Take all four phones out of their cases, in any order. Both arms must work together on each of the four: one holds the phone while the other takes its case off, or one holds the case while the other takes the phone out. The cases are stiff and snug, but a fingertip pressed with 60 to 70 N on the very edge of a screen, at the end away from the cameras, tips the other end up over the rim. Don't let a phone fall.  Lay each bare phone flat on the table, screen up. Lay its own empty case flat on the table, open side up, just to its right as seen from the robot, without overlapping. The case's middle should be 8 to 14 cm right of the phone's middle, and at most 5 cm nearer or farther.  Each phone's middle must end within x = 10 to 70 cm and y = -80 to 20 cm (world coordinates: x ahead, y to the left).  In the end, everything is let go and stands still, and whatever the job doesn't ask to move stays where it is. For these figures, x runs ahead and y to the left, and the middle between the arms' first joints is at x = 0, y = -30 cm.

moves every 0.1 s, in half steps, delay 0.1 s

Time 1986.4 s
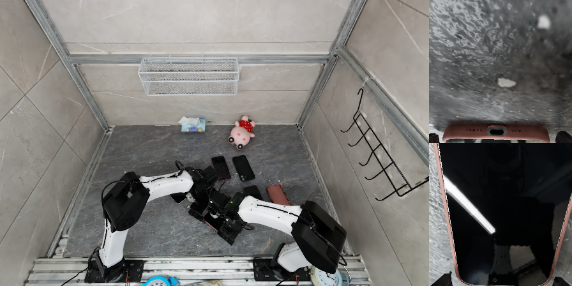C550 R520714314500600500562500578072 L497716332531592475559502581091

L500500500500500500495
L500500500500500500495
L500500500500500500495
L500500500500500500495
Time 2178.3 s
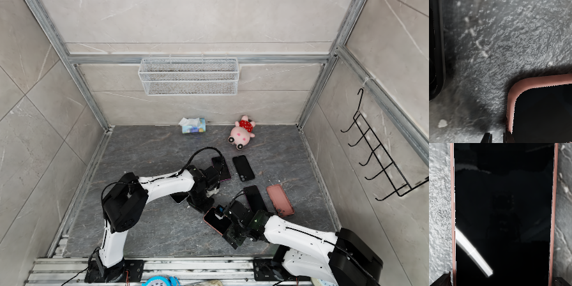C550 R519715315472594521562501578073 L488715333512597481580479444011

R568554446477502469500 L523478503505502488500
R568554446477502469500 L524480505506502487500
R568554446477500469500 L523484503505502488500
R568554446477500469500 L517492502502502492500
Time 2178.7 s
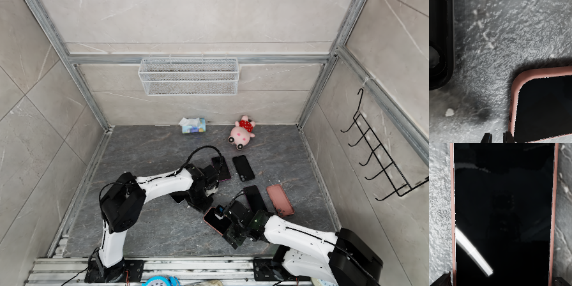C550 R519715315472594521562501578073 L489712334514597482579478443011

R568554446477500469500 L512498500499502494500
R568554446477500469500 L509502499
R568554446477500469500 L506502499
R568554446477500469500 L503504501
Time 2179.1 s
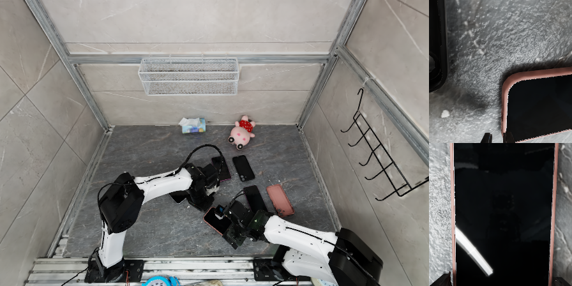C550 R519715315472594521562501578073 L490712334516597482579476443011

R568554446477500469500 L500504500
R568554446477502469500 L499506498
R568554446477502469500 L497506499
R568554446477500469500 L497506499
R568554446477500469500 L497506499
R568554446477500469500 L497506499
R568554446477500469500 L497506499
R568554446477500469500 L499506498
R568554446477500469500 L502510496
R568554446477500469500 L506512494497498499500
R568554446477502469500 L509514495
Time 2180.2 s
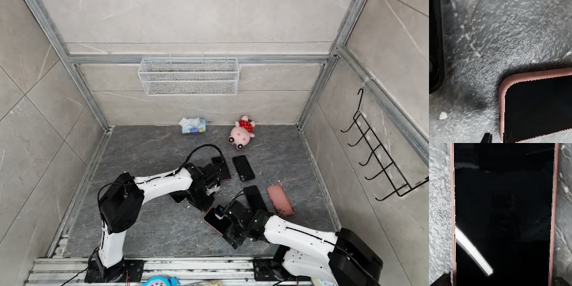C550 R519715315472594521562501578073 L491712334517597482578476443011

R568554446477502469500 L508518493
R568554446477500469500 L503520494
R568554446477500469500 L502518492
R568554446477500469500 L499516491
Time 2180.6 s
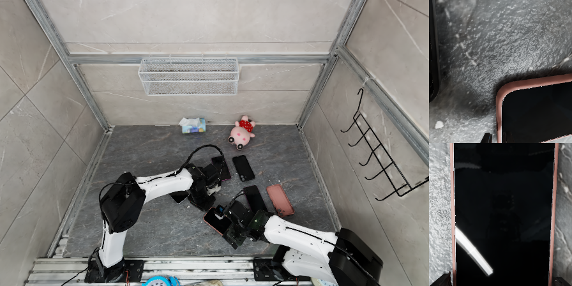C550 R519715315472594521562501578073 L492713335519597483578475442011

R568554446477500469500 L497514490
R568554446477500469500 L496514489
R568554446477500469500 L496514489
R568554446477500469500 L494512490
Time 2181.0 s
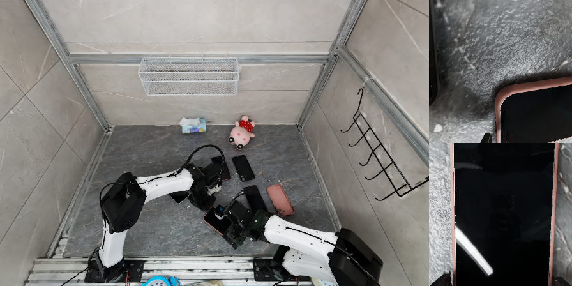C550 R519715315472594521562501578073 L492713335519597483578474442011

R568554446477500469500 L495510491
R568554446477502469500 L495506496
R568554446477502469500
R568554446477500469500
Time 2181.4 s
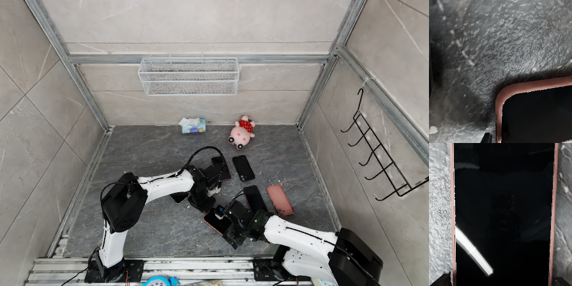C550 R519715315472594521562501578073 L492715334518597481578475443011

R568554446477500469500
R568554446477500469500
R568554446477500469500 L500506500
R568554446477500469500 L500512500
R568554446477500469500 L500510500
R568554446477500469500 L500512500
R568554446477502469500 L500516500
